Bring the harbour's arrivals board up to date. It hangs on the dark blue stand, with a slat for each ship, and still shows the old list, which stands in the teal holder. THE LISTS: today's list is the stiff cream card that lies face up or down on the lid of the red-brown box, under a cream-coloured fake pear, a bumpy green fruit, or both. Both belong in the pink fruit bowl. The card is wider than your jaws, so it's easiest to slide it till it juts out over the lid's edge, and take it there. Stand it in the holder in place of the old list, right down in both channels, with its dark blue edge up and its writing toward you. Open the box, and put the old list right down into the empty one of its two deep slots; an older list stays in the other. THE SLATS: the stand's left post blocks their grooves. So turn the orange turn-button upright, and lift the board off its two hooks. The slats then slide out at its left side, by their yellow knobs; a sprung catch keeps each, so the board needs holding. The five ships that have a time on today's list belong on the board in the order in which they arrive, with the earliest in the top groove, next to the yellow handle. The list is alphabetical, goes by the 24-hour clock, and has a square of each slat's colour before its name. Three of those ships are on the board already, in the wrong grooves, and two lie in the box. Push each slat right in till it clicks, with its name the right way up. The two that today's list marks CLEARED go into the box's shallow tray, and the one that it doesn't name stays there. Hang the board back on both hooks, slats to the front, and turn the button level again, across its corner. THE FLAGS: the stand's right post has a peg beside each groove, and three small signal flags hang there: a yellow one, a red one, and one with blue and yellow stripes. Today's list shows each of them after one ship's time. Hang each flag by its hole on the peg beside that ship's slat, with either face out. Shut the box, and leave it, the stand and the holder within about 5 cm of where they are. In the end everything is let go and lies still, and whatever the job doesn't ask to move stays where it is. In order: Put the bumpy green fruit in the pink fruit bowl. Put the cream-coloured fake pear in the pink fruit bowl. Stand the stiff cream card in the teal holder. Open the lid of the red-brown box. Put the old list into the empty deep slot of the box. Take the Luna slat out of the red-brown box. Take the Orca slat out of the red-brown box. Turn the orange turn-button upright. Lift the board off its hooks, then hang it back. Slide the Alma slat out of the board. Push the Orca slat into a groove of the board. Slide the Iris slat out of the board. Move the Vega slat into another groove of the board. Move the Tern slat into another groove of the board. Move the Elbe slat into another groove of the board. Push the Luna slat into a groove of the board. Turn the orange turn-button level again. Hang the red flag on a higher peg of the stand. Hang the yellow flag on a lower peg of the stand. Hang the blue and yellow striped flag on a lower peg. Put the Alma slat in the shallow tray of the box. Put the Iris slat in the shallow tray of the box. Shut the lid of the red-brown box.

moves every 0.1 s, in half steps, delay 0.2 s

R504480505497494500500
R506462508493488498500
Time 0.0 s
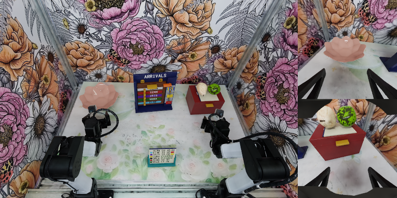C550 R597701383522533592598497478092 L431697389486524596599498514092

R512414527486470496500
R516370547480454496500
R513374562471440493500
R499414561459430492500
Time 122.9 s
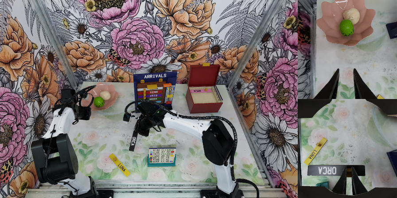C550 R485699361444583508512498599012 L418692382506584554599500487029

R482542371497390497490
R489538376497394497490
R496536380495400497490
R503524405495420497490
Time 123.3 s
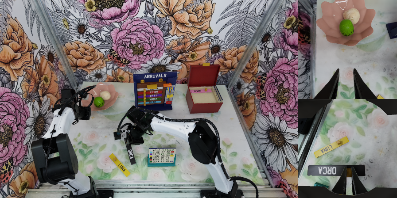C550 R477706346450584482462497593012 L418692382506584554599500487029

R510514428493440498490
R518502453490464498490
R517494470490480498490
R512492480490490498490
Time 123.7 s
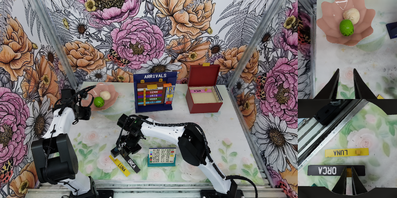C550 R474712334461585466430496572012 L418692382506584554599500487029

R510492484490494498490
R508492485490496498490
R508494485490498498490
R507496486490498498490
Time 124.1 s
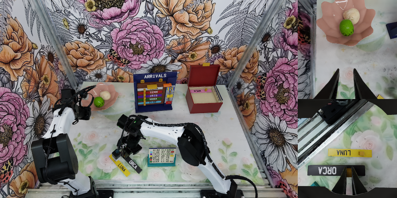C550 R475711333463585464427496568012 L418692382506584554599500487029

R505498490493500498490
R502498496
hold
hold
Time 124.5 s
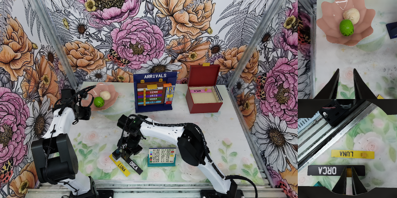C550 R476711331464584460426500567012 L418692382506584554599500487029

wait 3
R500510503
R500520503
R498532501
R500544500
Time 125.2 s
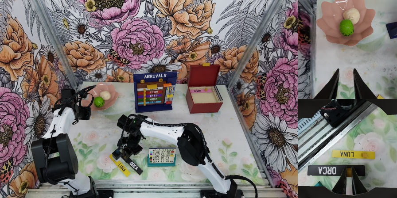C550 R476711331464584460426500567012 L418692382506584554599500487029

R504546499
R504542499
R503534500
R501528502
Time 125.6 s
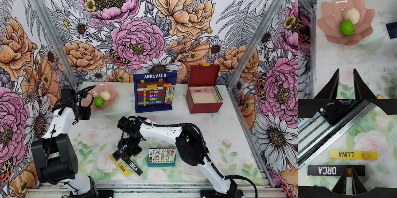C550 R475714331463584460426500567012 L418692382506584554599500487029

R503526500
R504528499
R506524498
R506520498
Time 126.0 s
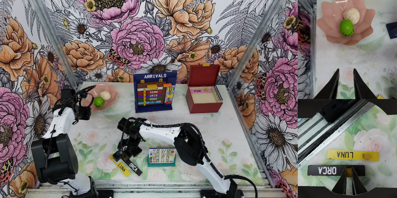C550 R475717332463584460426499567012 L418692382506584554599500487029

R506516498
R507514496
R507514496
R506510498
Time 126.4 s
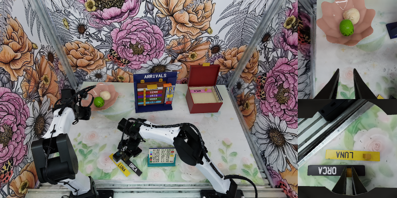C550 R475719332463584460426499567012 L418692382506584554599500487029

R503506500
R503504500
R503504500
R501504502
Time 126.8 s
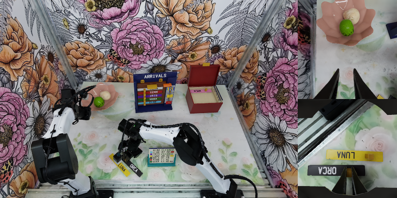C550 R475720331463584459426500567011 L418692382506584554599500487029

R503504503
R503504503
R503504503
R504504502
R504504502
R503504503
R503504503502500499519
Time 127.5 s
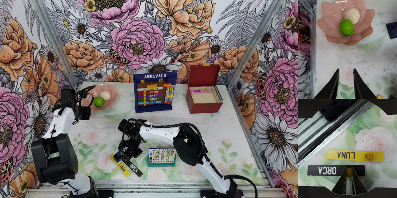C550 R475720331463583459426500567011 L418692382506584554599500487029

R503504503502498499519
R501502502502498499516
hold
hold
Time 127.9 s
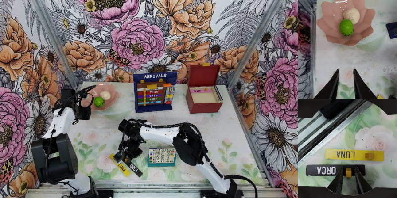C550 R475721331463584460426499567029 L418692382506584554599500487029

hold
R504482502
R505468506500500500500
R503448510500502503500
R502428512500504506500
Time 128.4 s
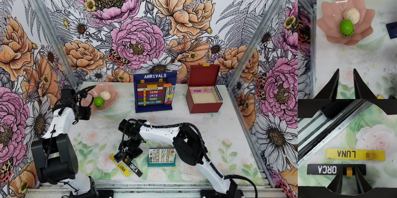C550 R476720331465584460426501567029 L418692382506584554599500487029

R509406529498516510509
R519386550498528513509
R533356579500550518505
R544334599502564524500
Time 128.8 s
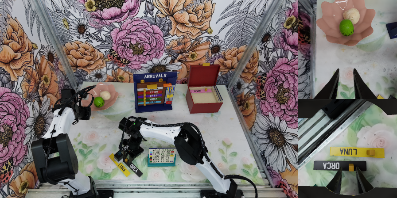C550 R478718332467585459426504567033 L418692382506584554599500487029

R560340614522570526500
R562356626542570525500
R568384636571564519500
R572402649591560515500
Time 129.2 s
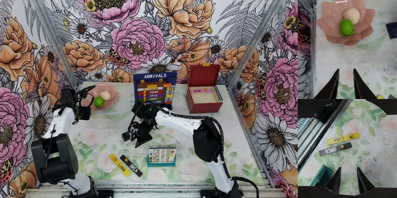C550 R487701346453584472447498585038 L418692382506584554599500487029

R575408662608558510500
R578402675618556510500
R581388685625558512500
R585376690631556512500
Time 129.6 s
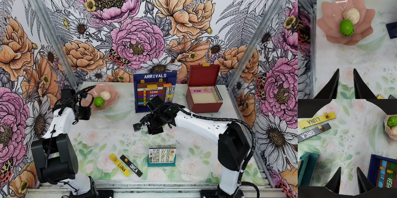C550 R503691364452585522473462589038 L418692382506584554599500487029

R585362687637554513500
R587348683639554513500
R582340664632550514500
R575342647625544514500
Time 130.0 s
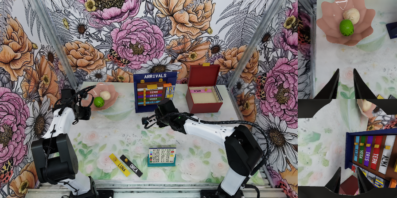C550 R518688387467562571487422562038 L418692382506584554599500487029

R559366607601534514500
R547382571581526515500
R528388534560516518500
R514396514544508518500
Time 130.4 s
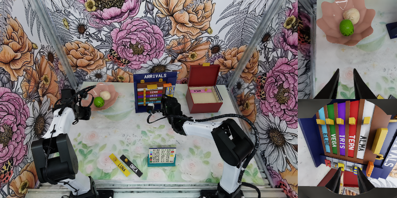C550 R527681406482526595492404525038 L418692382506584554599500487029

R508414504533504517500
R506432500524502513500
R506440500520502514500
R504446499519502513500
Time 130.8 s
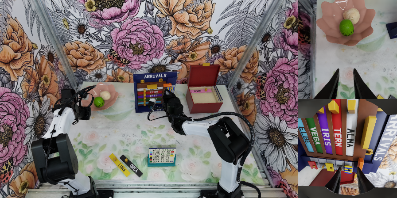C550 R530674411487509599494401509038 L418692382506584554599500487029

R504450499516500513500
R503458497515500511500
R503466497511500509500
R502474496508500506500
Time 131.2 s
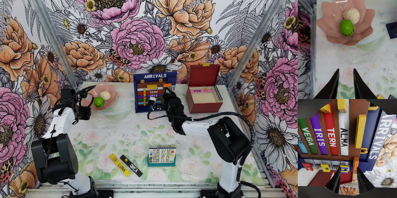C550 R530671411488504599497400504038 L418692382506584554599500487029

R502484496
R503490497
R503494497
hold
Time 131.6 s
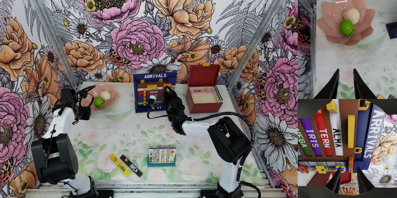C550 R530668411488500599500400500038 L418692382506584554599500487029

hold
hold
R500504500
R500504500
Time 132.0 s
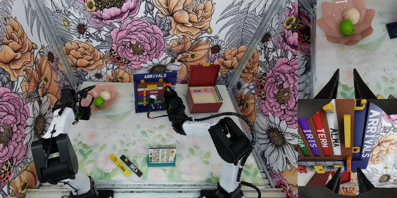C550 R531667411488499599501400499038 L418692382506584554599500487029

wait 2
R499504508
R499504517
R498504525
R496504532
R493504535
R489512536499498496500
R486522533496498495500
R486522533495496494500
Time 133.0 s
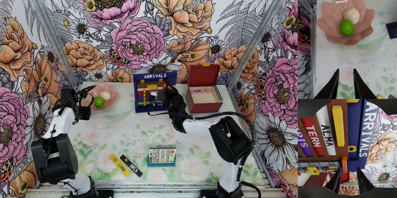C550 R532664414490497599502400497038 L418692382506584554599500487029

R486522527495496494500
R488520520496496495500
R487522516496496495500
R486524514496496495500
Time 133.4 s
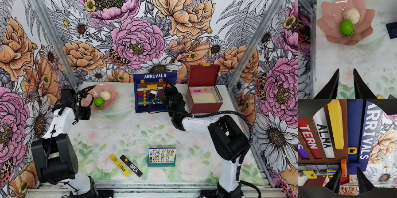C550 R532664416490497599502400497038 L418692382506584554599500487029

R486524514496496495495
R486524514496496495495
R489522512496496495492
R494512508497498497492
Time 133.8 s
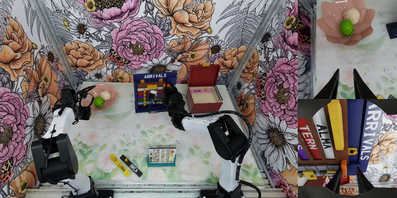C550 R531664417490498599502400498035 L418692382506584554599500487029

R498500504500500497492
R500494503502500499492
R500496500502500499492
R502500499500500500492
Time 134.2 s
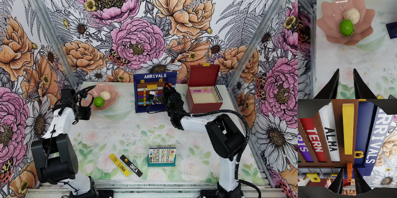C550 R530667418488500599500400500025 L418692382506584554599500487029

R502500499500500500492
R502500499500500500493
R502500499500500500494
R502498499501500502495
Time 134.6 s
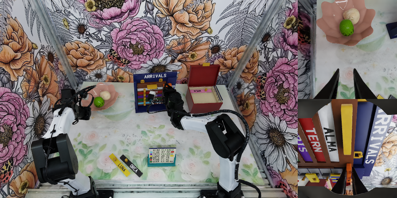C550 R530667418488499599500400499012 L418692382506584554599500487029

R502498499500500500495
R502498499502500499495
R502496499499500511506
R503494500498500525500
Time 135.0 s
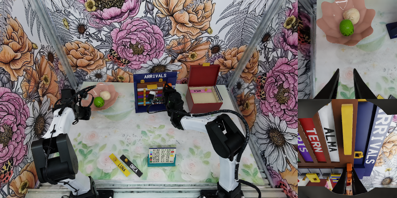C550 R530667418488500599500400500011 L418692382506584554599500487029

R504490499496500554500
R506484500491498579500
R507482499488498597500
R510482499486496607500
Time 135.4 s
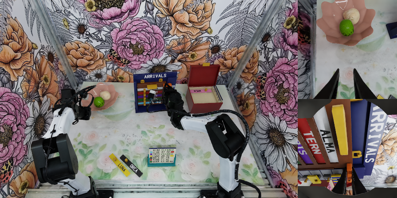C550 R530666418488499599512401500011 L418692382506584554599500487029

R513482500485496609500
R514484501485496612500
R516486500484496611500
R516488500484496608500
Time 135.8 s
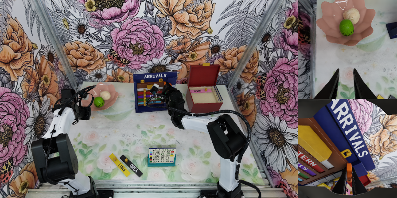C550 R531665418488497599555416504011 L418692382506584554599500487029

R516492500485496602500
R517496501486496598500
R516496500485496594500
R516498500487494593500
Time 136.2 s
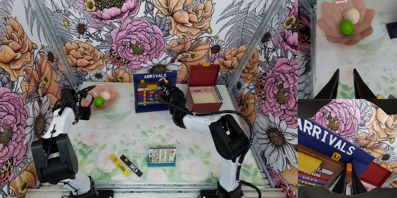C550 R532663418489497599587452508011 L418692382506584554599500487029

R513500500488494576500
R509502498491494560500
R506502495492496541500
R503502495494496524500
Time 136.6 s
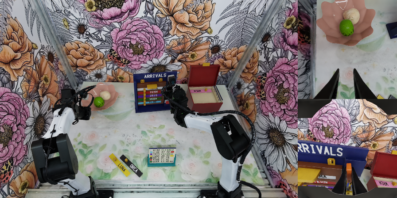C550 R533662419490497599599489510011 L418692382506584554599500487029

R500504494495496515500
R500504494495498510500
R500504494495498507500
R500504494497498505500
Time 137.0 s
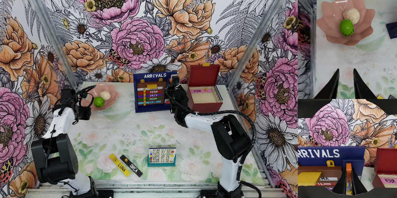C550 R534662419490498599600500510011 L418692382506584554599500487029

R500504494
R500504494
R499502496
hold
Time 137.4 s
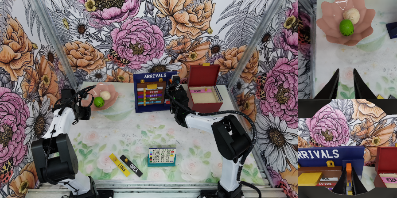C550 R534662419490498599599503510011 L418692382506584554599500487029

hold
hold
R500502500499500498514
R502502499499500498513
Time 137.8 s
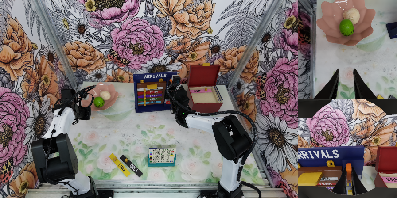C550 R534662419489498599599504511011 L418692382506584554599500487029

R503498500500500500508
R502490499
R502488499
R500488500
